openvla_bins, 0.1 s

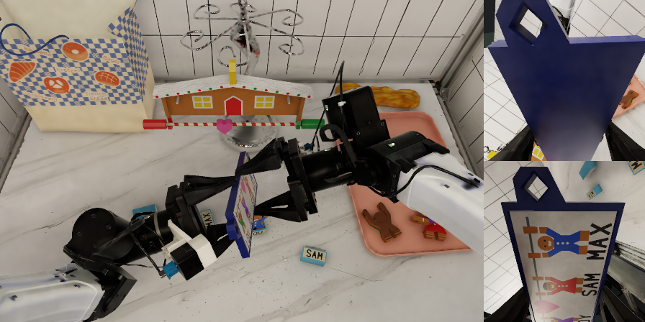R 15 45 548, -93 28 22, 35 87 36, 69. L -8 65 523, 94 -33 -1, 31 88 37, 70. Camera 714, 1 -56 -83

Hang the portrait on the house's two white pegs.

128 128 128 128 128 128 81 128 128 128 128 128 128 236
